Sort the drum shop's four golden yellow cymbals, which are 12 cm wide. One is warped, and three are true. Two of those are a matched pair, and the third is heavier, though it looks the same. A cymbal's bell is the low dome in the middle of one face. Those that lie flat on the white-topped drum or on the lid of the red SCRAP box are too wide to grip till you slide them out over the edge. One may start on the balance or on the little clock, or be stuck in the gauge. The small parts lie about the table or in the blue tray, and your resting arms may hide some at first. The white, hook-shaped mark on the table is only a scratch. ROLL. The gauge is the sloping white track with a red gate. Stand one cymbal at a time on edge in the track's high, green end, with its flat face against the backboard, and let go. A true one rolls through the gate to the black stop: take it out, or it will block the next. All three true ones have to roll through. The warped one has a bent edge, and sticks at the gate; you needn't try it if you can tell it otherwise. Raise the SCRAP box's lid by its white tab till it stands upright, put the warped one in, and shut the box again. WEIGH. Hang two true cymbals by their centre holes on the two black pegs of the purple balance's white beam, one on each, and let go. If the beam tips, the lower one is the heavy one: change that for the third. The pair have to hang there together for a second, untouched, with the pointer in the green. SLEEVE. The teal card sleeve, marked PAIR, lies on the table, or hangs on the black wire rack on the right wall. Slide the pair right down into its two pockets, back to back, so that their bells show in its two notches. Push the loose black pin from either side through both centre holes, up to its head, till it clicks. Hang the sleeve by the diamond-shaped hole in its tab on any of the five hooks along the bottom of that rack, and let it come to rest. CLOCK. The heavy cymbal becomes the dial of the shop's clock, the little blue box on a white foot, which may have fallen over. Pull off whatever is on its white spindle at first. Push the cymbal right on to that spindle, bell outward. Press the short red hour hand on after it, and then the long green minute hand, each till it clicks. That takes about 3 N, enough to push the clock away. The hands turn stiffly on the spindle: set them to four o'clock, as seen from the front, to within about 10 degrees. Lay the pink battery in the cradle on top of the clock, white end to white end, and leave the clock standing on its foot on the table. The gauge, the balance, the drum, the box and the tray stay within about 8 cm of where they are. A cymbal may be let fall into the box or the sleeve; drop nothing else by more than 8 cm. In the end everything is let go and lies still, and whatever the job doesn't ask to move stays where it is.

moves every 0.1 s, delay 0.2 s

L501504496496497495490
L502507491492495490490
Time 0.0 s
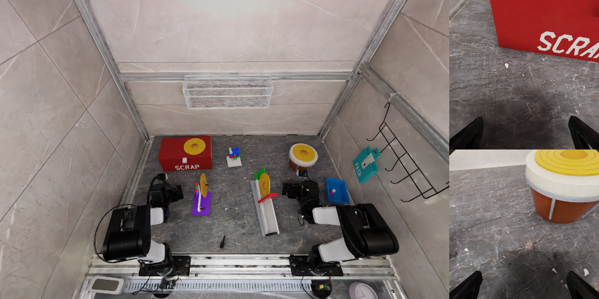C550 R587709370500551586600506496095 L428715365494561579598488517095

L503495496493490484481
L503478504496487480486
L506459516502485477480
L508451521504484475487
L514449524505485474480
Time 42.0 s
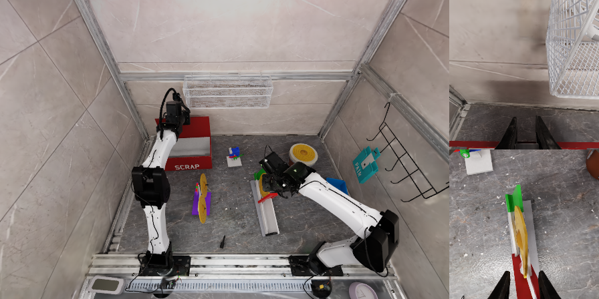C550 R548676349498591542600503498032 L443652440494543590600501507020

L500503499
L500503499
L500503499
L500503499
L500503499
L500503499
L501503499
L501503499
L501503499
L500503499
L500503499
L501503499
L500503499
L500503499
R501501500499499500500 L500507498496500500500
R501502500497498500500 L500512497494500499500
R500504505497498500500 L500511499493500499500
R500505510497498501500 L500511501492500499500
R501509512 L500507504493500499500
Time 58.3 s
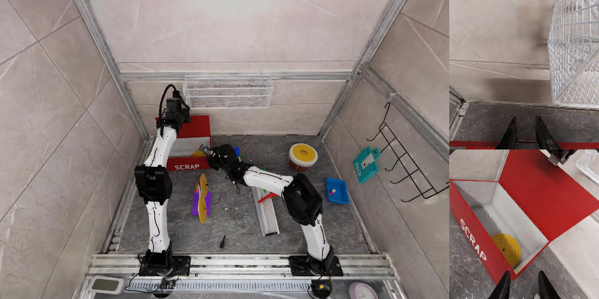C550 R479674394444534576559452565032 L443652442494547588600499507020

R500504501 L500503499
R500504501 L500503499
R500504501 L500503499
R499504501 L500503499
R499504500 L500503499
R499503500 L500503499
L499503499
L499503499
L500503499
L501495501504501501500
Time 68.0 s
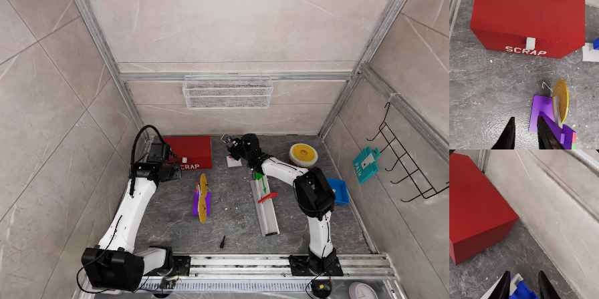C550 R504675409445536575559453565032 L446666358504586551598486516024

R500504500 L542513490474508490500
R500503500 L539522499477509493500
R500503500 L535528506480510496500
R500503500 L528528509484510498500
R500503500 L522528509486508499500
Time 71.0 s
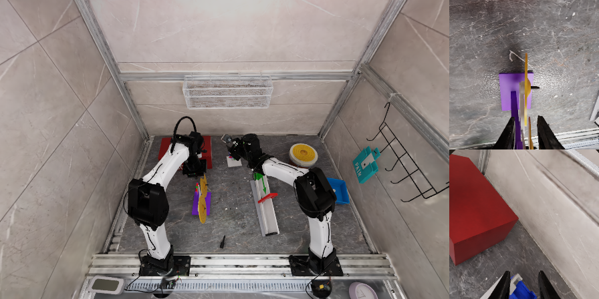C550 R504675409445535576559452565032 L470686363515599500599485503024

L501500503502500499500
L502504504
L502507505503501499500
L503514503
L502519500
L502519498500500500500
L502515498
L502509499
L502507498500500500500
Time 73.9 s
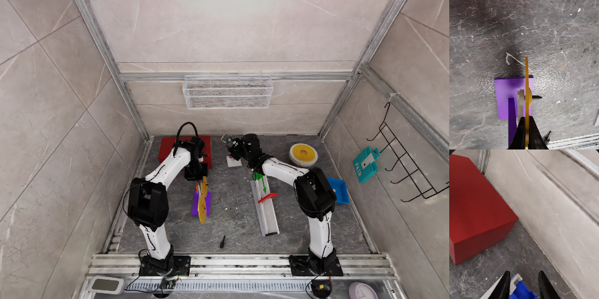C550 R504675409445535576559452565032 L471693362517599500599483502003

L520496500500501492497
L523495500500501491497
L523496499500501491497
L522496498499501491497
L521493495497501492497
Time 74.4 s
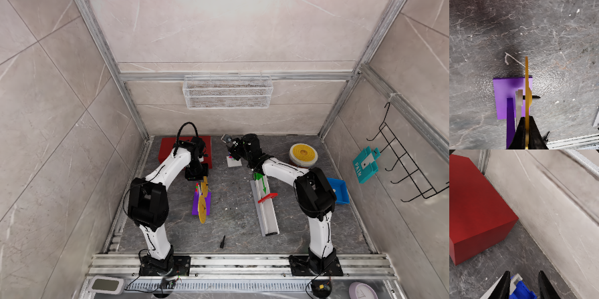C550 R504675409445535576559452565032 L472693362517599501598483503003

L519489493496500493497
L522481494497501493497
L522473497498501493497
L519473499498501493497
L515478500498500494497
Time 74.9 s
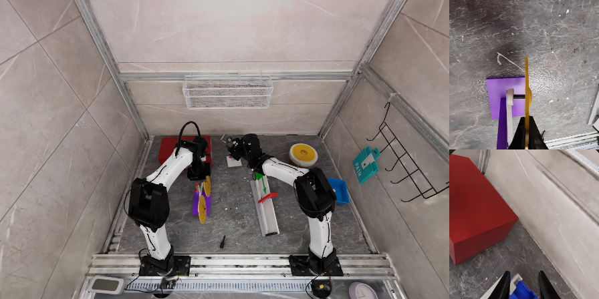C550 R504675409445535576559452565032 L476690362519598502598480502003

L510487501498499496497
L507492502499499497497
L507493503500499497497
L507493504500500497497
L507493504501500497497
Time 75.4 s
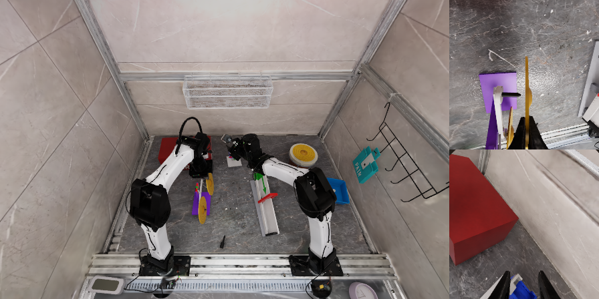C550 R504675409445535576559452565032 L479685362522598500598478502003

L506493505501500497497
L506494504501499497497
L504495503
L502498501
hold
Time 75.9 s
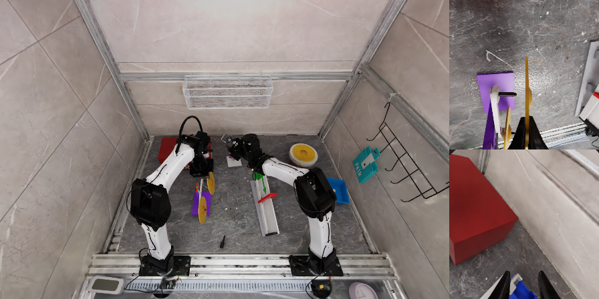C550 R504675409445535576559452565032 L480684363524597501597476502003

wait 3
L503498500502504498497
L505496500504507497497
L507490496507514496497
L508483492511520495497
L508477489514524494497
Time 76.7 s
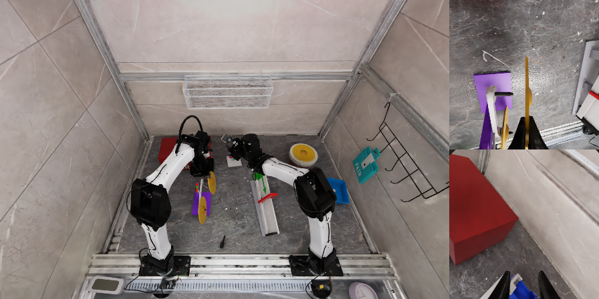C550 R504675409445535576559452565032 L481683362526597500597474499003

L506470487517526493497
L505468489518527492497
L504471491519527492497
L503475492519527492497
L502478492519527492497
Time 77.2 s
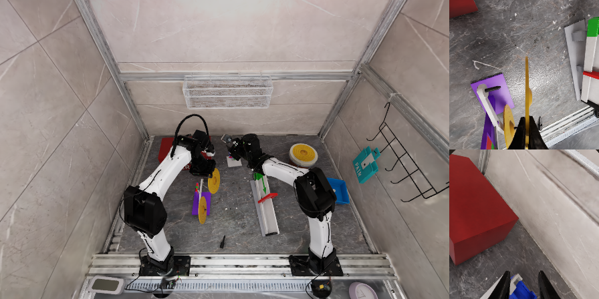C550 R504675409445535576559452565032 L484675359534594506590469468003

L503478494520527491497
L503478496520527490497
L504480498521526489497
L505481499522526488497
L507484499523525487497
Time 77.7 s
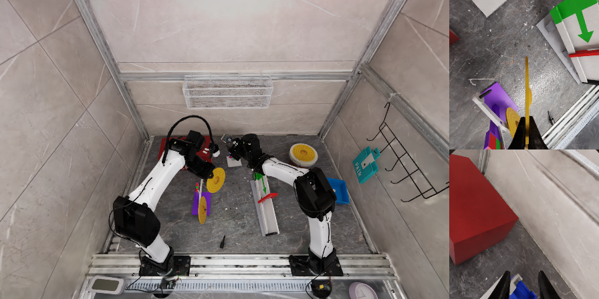C550 R504675409445535576559452565032 L485670355544589509575470441003

L508484501524525486497
L510485503525524485497
L512485505526523484497
R499500500499499500500 L514488507527522483497
R499501500 L515488509528522482497
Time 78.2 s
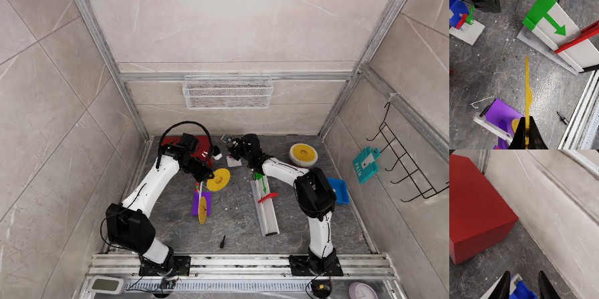C550 R504675409445535576559452565032 L487669354559580512549475417003

R498498499497499502500 L514493508525519483497
R497494498496499505500 L513498507522517484497
R496483487496497508500 L510497504516512488497
R496472476496496510500 L506495502513508491497
R497467473497496510500 L504492503510505493497
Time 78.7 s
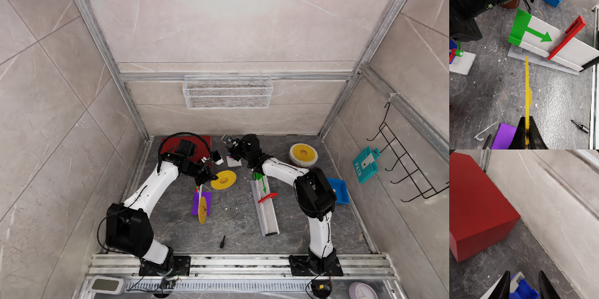C550 R504676408444537574559454567032 L490673355571569511530484406003

R500464465497494510500 L502492502508504494497
R502467460496493509500 L501490501507503495497
R504476452494491507500 L501490501507502495497
R501482460495492506500 L500491501506502495497
R503485459494490505495 L500491501506502495497
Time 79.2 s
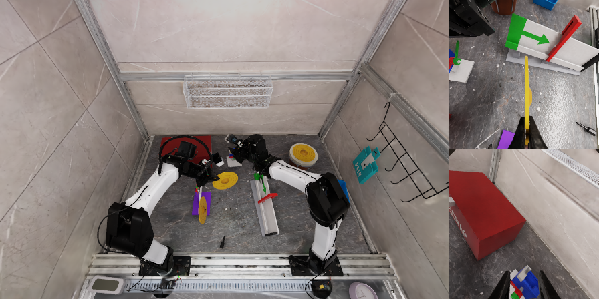C550 R507668397438536570559463572032 L492674355574566511526487404003

R506489457493488505495 L500491501505502496497
R510491451491486504500 L501491500505501497497
R508489459493488504500 L501495500503501498497
R510488461493487504500
R513492459492485503500
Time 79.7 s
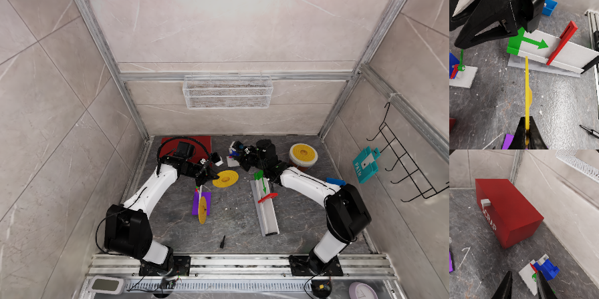C550 R510665383429538560551469580027 L492672355577563513524491403003

R517496453490483502500 L499502501
R511496463492486502500 L499502500
R510496463492482501500 L500502500
R512500461490478500500 L500502500
R514504460488475499500 L500502500
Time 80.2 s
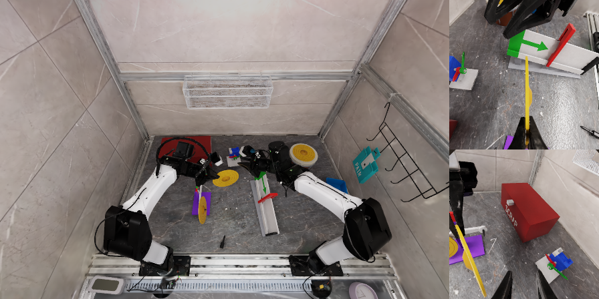C550 R516662370421540546540478589027 L492671355578562514524492403003

R512502461488474499500 L500502500
R504499465488472499500 L500502500
R501500469488471499500 L500502500
R498507475485471498500 L500502500
R498513475483472497500 L500502500
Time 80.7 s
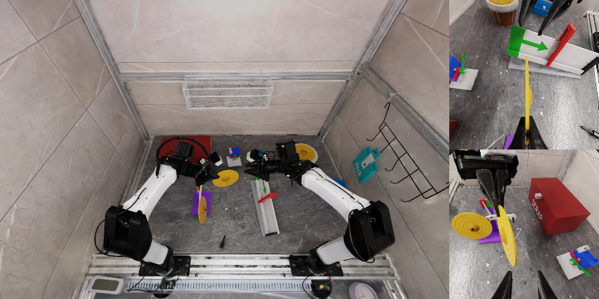C550 R521663361413547517513490599027 L492671355578562514524492403003

R494511481484474497500 L500502500
R492507485486477499500 L500502500
R493502488488482500500
R494499488490487501500
R495497489492491502500
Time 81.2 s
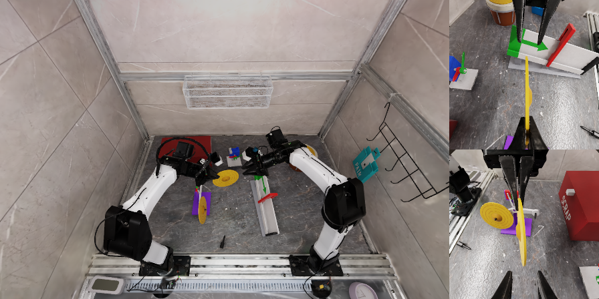C550 R519668361416553487486503599027 L492671355578562514524492403003

R495495492494494503500
R494495495495495503500
R493496498495496503500
R492496499496496503500
R493496497495497503500
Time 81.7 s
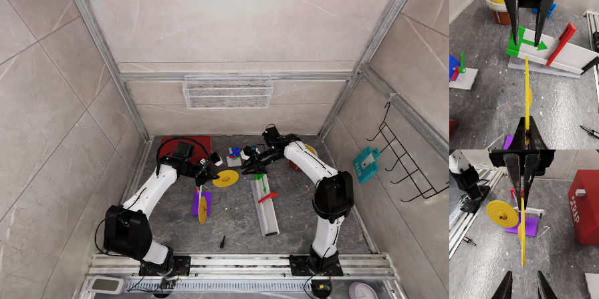C550 R518668362417553481481504598027 L492671355577562513524491403003

R494496494495497503500
R495495492495497503500
R495495492495497503500
R495495492495498503500
R495496492495498503500
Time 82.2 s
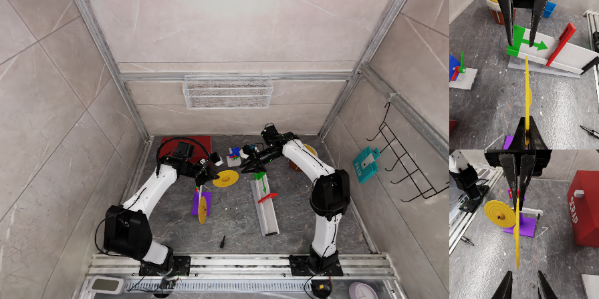C550 R517668364417553481480504598027 L492671355577562513524491403003

R496497493495498502500
R497498495496499501500
R498499497
hold
hold
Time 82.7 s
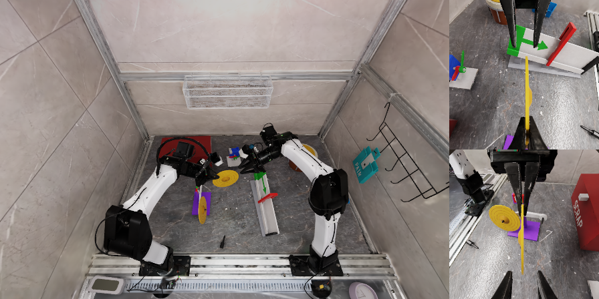C550 R516667362417550477478508597027 L492671355577562513524491403003

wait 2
R499500501501500500500
R498500503502501500500
R493502503
R490503502503501501500
R487506500
R488507499
R490504500
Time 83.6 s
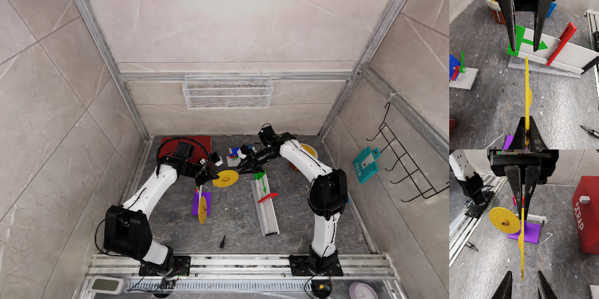C550 R513669361416549476477508597027 L492671355577562513524491403003

R494500502503502500500
R496500501503502500500
R497500499502501499500
R496501497
R497499498
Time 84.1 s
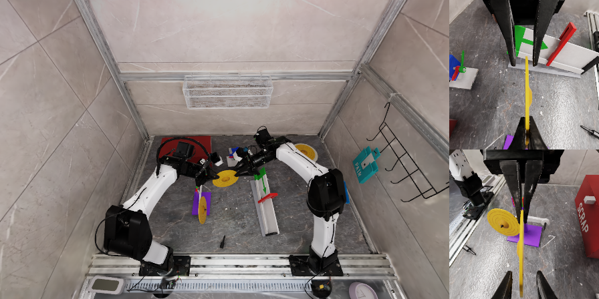C550 R510671360416549476477508597027 L492671355577562513524491403003

R498500499
R500500499503501499500
R501499500503501499500
R501497500503501499500
R501497501503502499500
